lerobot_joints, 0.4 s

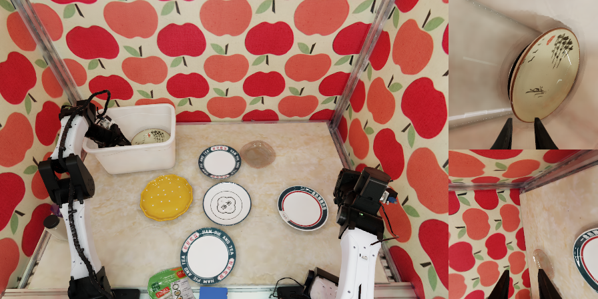R joints -28 48 39 -19 -12 84, 288 -413 220, 86 -22 -46, -45 11 -89, 32. L joints 13 144 141 -76 32 -12, 528 337 102, 27 -48 -84, 30 -78 55, 25. Camera -140 -54 858, 64 0 -76, -1 -100 -1
{"right_j1.pos": -27.6, "right_j2.pos": 47.8, "right_j3.pos": 39.0, "right_j4.pos": -19.2, "right_j5.pos": -12.1, "right_j6.pos": 83.9, "right_grip.pos": 34, "left_j1.pos": 13.4, "left_j2.pos": 143.7, "left_j3.pos": 140.6, "left_j4.pos": -76.3, "left_j5.pos": 32.3, "left_j6.pos": -12.2, "left_grip.pos": 27}

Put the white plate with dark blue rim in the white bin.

{"right_j1.pos": -27.6, "right_j2.pos": 47.8, "right_j3.pos": 39.0, "right_j4.pos": -19.2, "right_j5.pos": -12.1, "right_j6.pos": 83.9, "right_grip.pos": 35, "left_j1.pos": 12.6, "left_j2.pos": 141.3, "left_j3.pos": 138.7, "left_j4.pos": -73.7, "left_j5.pos": 34.3, "left_j6.pos": -13.1, "left_grip.pos": 35}
